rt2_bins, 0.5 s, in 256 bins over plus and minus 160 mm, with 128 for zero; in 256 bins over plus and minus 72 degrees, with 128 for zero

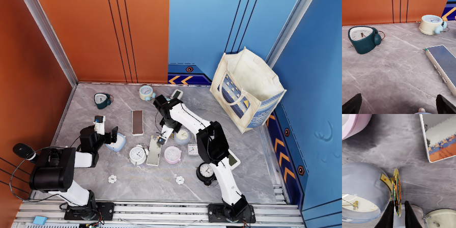R 391 -44 56, 15 -8 -98, 46 89 0, 15. L 383 290 76, 90 -14 -41, -15 -99 1, 94. Camera -139 -19 964, 57 -2 -82, 1 -100 3

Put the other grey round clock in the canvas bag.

0 128 128 128 128 128 128 214 128 128 128 128 128 128 0
